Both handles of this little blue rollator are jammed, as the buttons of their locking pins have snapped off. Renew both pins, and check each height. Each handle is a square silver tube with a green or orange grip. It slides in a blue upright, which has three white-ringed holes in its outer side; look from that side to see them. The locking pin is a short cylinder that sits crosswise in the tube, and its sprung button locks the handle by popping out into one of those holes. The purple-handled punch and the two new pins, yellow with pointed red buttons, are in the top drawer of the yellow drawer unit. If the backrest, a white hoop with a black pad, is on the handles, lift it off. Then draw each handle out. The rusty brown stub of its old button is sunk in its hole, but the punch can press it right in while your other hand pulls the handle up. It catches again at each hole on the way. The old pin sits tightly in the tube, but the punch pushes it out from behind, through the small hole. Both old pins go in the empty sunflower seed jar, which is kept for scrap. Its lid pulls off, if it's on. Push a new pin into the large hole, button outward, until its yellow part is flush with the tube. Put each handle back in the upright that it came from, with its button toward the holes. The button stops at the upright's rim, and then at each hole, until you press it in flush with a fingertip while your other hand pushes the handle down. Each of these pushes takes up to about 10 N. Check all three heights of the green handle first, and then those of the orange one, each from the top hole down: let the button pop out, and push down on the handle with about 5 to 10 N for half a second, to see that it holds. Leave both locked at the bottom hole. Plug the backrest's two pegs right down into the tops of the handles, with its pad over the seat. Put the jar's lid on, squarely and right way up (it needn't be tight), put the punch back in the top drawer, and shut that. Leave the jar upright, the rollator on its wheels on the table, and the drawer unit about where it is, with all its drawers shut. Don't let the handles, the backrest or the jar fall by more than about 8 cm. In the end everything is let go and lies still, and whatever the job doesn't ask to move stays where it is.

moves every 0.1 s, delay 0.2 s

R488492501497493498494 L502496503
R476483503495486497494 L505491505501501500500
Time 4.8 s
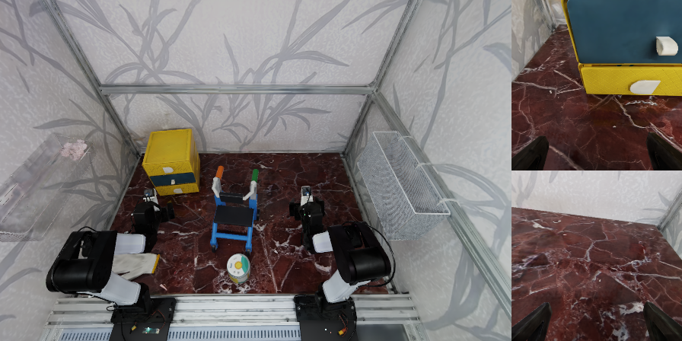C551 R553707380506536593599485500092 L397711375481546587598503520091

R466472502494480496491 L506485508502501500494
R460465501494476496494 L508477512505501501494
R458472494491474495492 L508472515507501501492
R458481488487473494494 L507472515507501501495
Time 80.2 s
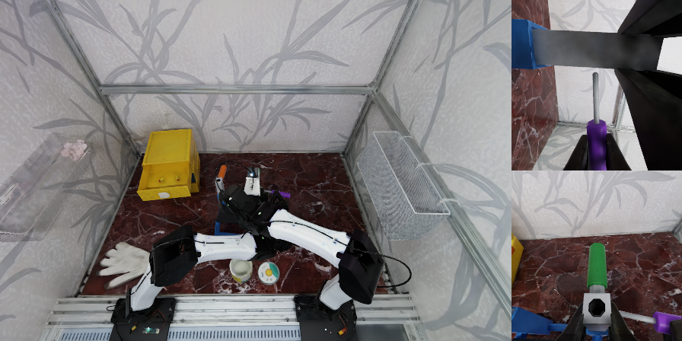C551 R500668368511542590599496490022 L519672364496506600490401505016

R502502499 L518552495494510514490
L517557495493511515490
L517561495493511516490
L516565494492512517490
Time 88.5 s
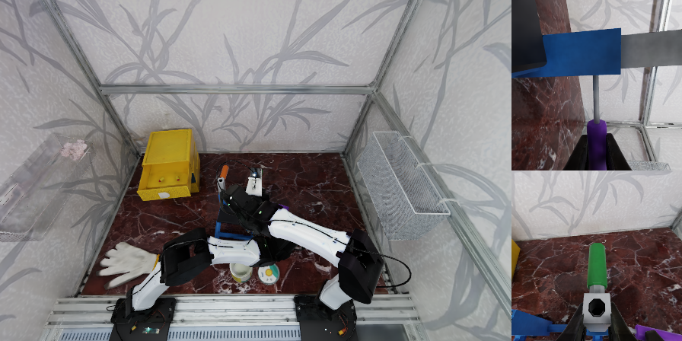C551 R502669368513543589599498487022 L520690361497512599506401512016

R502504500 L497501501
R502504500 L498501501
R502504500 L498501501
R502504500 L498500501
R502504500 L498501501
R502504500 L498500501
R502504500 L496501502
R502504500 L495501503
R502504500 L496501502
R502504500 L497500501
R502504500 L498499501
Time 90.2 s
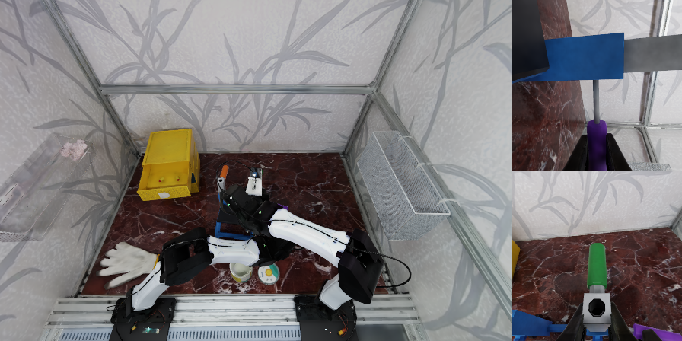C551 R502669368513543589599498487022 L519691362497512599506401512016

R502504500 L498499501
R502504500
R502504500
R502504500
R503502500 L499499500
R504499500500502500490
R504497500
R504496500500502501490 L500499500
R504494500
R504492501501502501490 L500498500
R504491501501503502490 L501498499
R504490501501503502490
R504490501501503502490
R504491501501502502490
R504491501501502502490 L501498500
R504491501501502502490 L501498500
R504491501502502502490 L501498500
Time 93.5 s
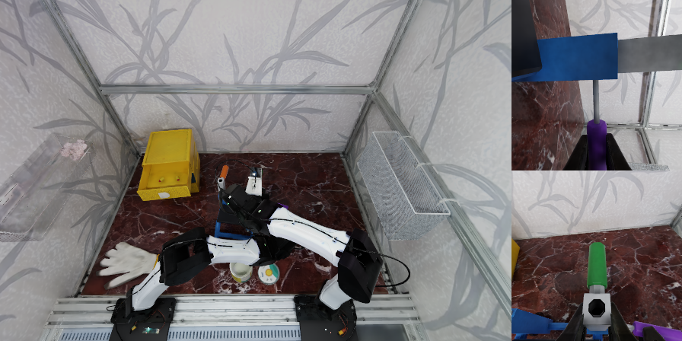C551 R502669368513545588599498486022 L519690362496511599505401512016

R501493500 L500502499
R502494501 L500502499
R502494501 L500502499
R502494501 L500502500
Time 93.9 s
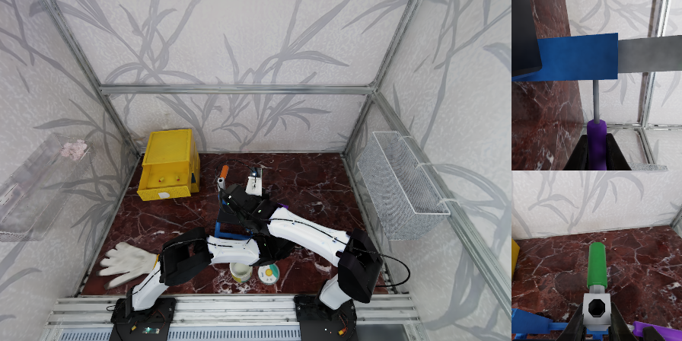C551 R502669368513545588599499486022 L519690362496511599505401511016

R501494500 L500502500
hold
R500507502
R500509502
R500509502
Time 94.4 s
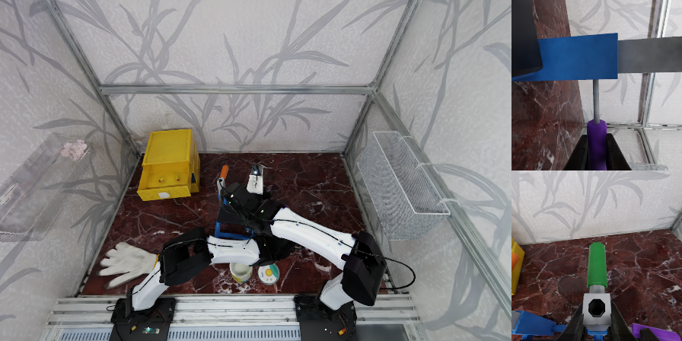C551 R502665367512543590599501487022 L519690362496511599505401511016

R498508502499501497490 L501502499
R497508503499501496490 L502503499
R497504502498501496490 L502503499
R498500502498500497490 L502503499
R499496501498500497490 L503504499499500501490
R499492500498500497490 L504505500
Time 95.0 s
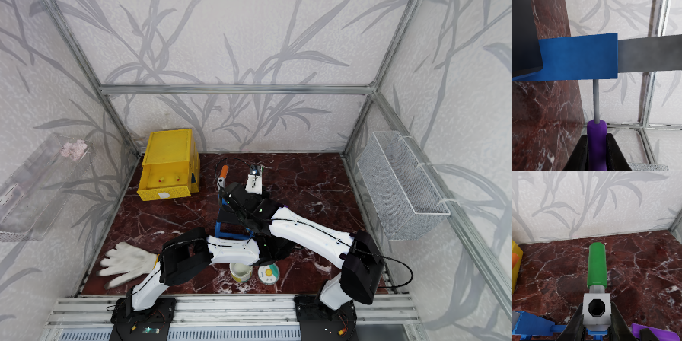C551 R502665367513543589599499487022 L519690362496511599505401512016

R500485499497500497490 L510505498499499502490
R502479498496499496490 L515505495
R502476498498499497490 L519506492
R501481499 L519503490
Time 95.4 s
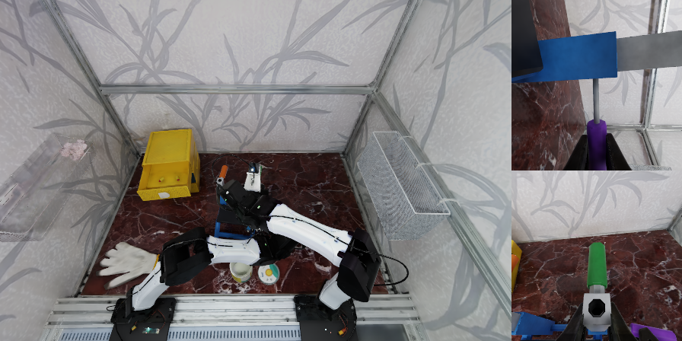C551 R501662368514544589599497486022 L519690362494511599508401512016

R500491499 L521502488499504497490
R499498499497499498490 L521501489499505496490
R497506498494497497490 L523501487499506495490
R495513496492496496490 L524501486499506495490
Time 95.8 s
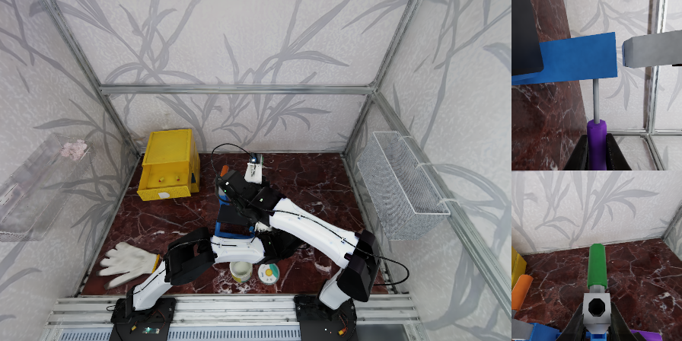C551 R502651369515540590599500483022 L519690363489511599510401512016

R494516496491495496490 L525500485499507495490
R493518496491494496490 L526500484499508495490
R492521496490494495490 L526500484499508495490
R492523496490494495490 L525500484499508495490
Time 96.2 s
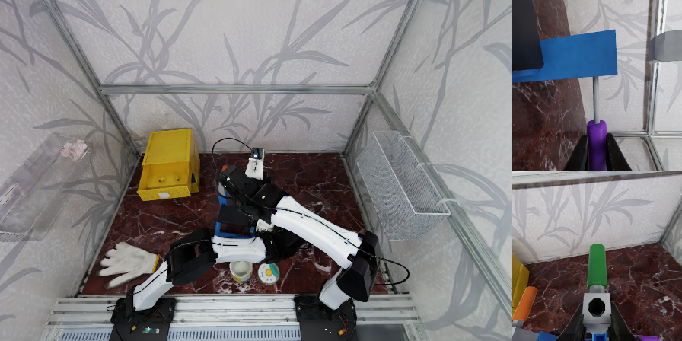C551 R502645369516537591598502482022 L519690363487511599509401512016

R492524496490494495490 L524501486499508495490
R492526497490494495490 L521505490498508496490
R492527497490494495490 L520506492498508496490
R492527496490494495490 L521506492498508496490
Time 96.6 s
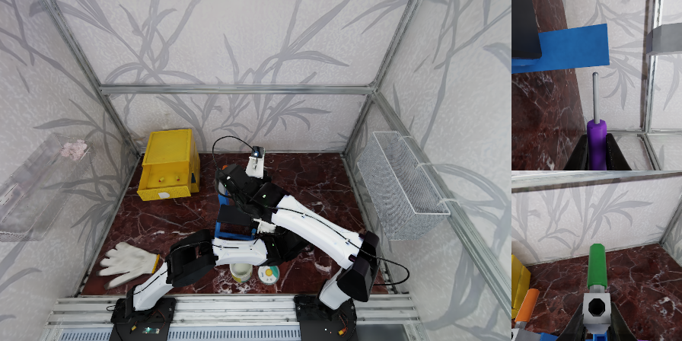C551 R502644369516537592598503482022 L521689361488510599509401511016

R492526497490494495490 L520506493498508496490
R492523497491495497490 L517505494498507497490
R493517497493495498490 L510503497498505498490
R496511498496497500490 L505500500499502498490
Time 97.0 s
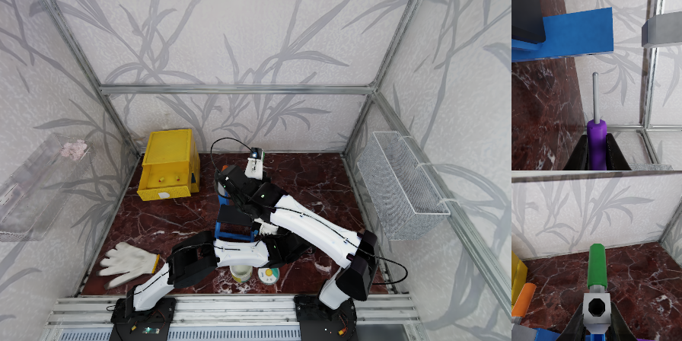C551 R502647369516540590599499483022 L524690359491510599507401511016

R498505498 L502499501
R499502499
L499502501
R500498500 L498503501
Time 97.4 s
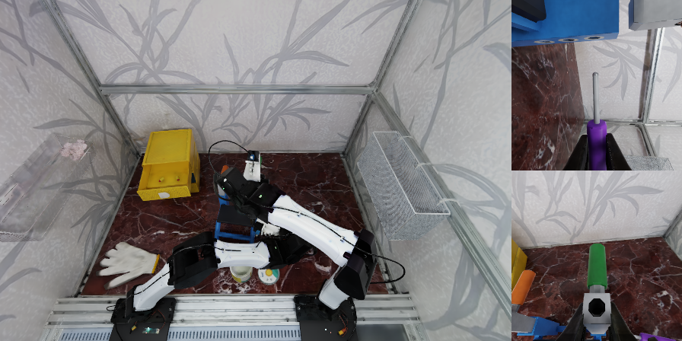C551 R501651368514545588599496487022 L526690358495512599505401512016

R501498500 L498502501
R501497500 L498501501
R501497500
R500497500
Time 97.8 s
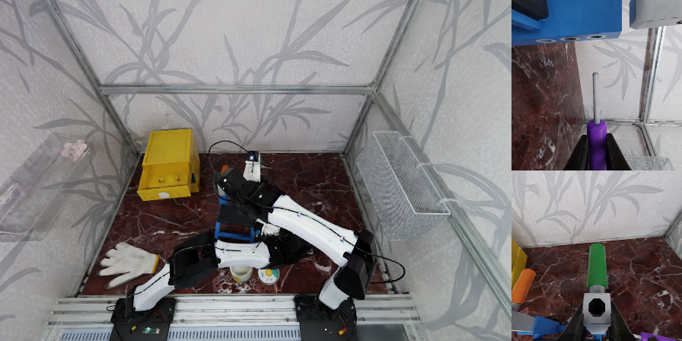C551 R500651368513545588599496487022 L526690358495512599505401512016

R501497500
R501497501
R501497501
R499494500500499501490 L500500500500500501490
R497492499499498501490 L501501500500501501490
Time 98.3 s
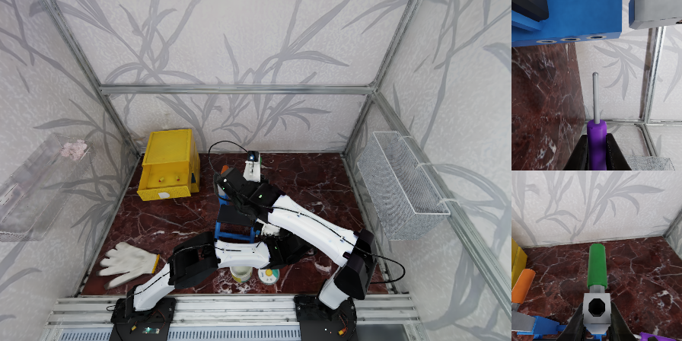C551 R500651368513545588599497487022 L526691358495512599506401512016

R493489500498494508490 L502495495496508504490
R489487502496489514490 L503490491492514506490
R489484502496487519490 L500486486490520508490
R490480501497486521490 L498475482489522507490
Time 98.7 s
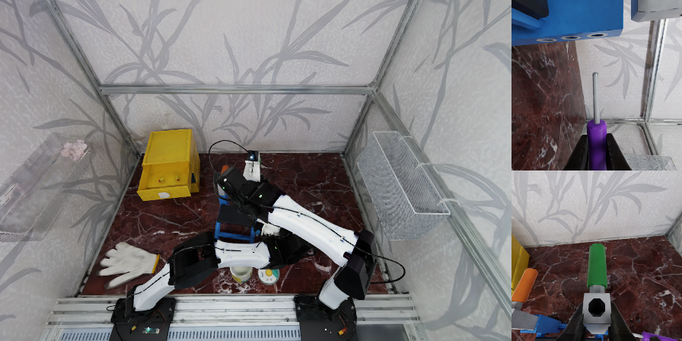C551 R500651368511547588599499489022 L527692358497514599508401514016

R487482499497484520490 L498470479489523505490
R485487498497483519490 L499473477488523505490
R482494497496482517490 L497483473488524507490
R481496496496481517490 L494491470487525509490
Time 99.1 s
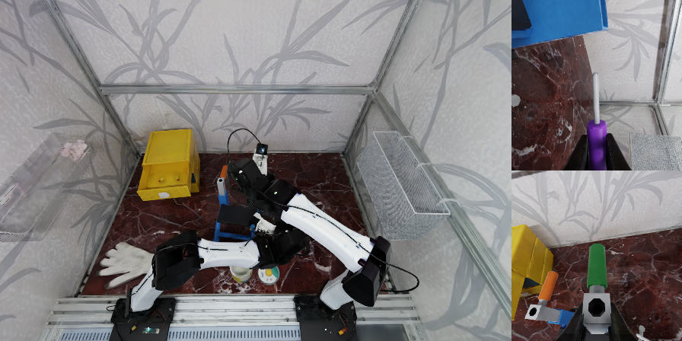C551 R499646369493550587598518498022 L525687354514525596518404522016

R479498494496481517490 L491495468486525509490
R478498492497480518490 L490494466486525508490
R477501490497480518490 L487493465485524506490
R477503489496480518490 L485493465484523505490
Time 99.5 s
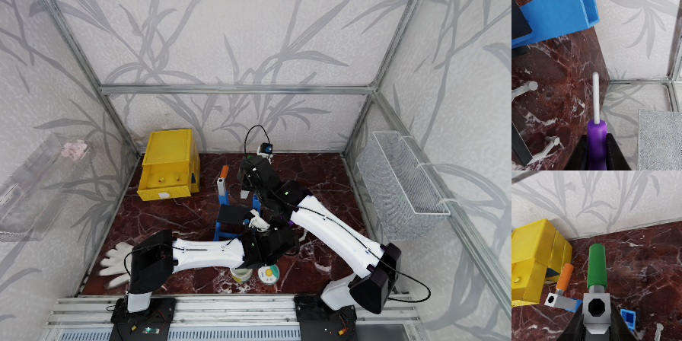C551 R497648368474552581594532509022 L523685347531539587530409530016

R477506488496481518490 L481493465483523503490
R477508487495481519490 L479493465483523502490
R478509485495481519490 L476492465482522499490
R479508484495481520490 L475490468481521497490
